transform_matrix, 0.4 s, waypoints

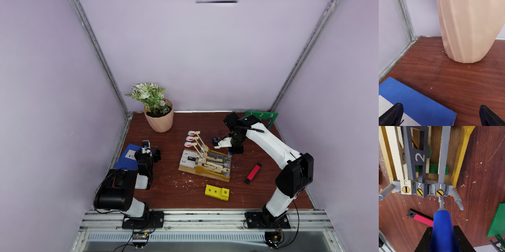R 298 -156 170, 7 0 -100, 99 -12 7, 23. L 358 325 95, 94 19 -28, 17 -98 -8, 86. Camera -123 67 884, 64 1 -77, 0 -100 -1
right matrix: 0.115 0.991 0.069 0.298 0.993 -0.115 0.002 -0.156 0.010 0.068 -0.998 0.170; gripper: 0.023
left matrix: 0.287 0.169 0.943 0.358 -0.033 -0.982 0.186 0.325 0.957 -0.085 -0.276 0.095; gripper: 0.086

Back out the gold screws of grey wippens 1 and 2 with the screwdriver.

right matrix: 0.089 0.993 0.082 0.295 0.996 -0.090 0.014 -0.154 0.021 0.081 -0.997 0.172; gripper: 0.012
left matrix: 0.286 0.169 0.943 0.358 -0.032 -0.982 0.186 0.325 0.958 -0.084 -0.276 0.095
